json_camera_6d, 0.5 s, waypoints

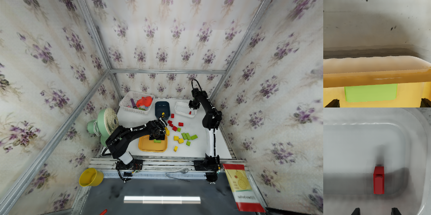R 321 10 991, 2 49 87, 94 29 -19, 26. L -31 273 828, 9 59 80, 99 -3 -10, 75. Camera 854, 2 -66 -75
{"right": {"position": [0.321, 0.010, 0.991], "rotation": [0.347, -0.819, 0.458, 0.938, 0.293, -0.186], "gripper": 0.026}, "left": {"position": [-0.031, 0.273, 0.828], "rotation": [0.035, -0.807, 0.589, 0.995, -0.028, -0.097], "gripper": 0.075}}

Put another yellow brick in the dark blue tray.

{"right": {"position": [0.320, 0.010, 0.991], "rotation": [0.347, -0.818, 0.458, 0.938, 0.293, -0.187], "gripper": 0.027}, "left": {"position": [0.005, 0.193, 0.810], "rotation": [-0.313, -0.810, 0.496, 0.950, -0.255, 0.182], "gripper": 0.060}}
